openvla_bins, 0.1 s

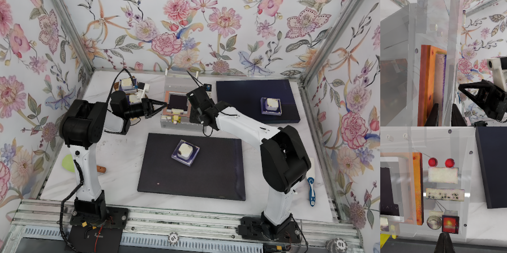R 45 -49 914, -7 -10 99, 99 12 8, 0. L -112 -90 952, 96 -21 20, 16 -19 -97, 16. Camera 865, 1 -55 -83

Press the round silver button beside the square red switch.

124 128 129 127 128 128 0 128 128 128 128 128 128 41
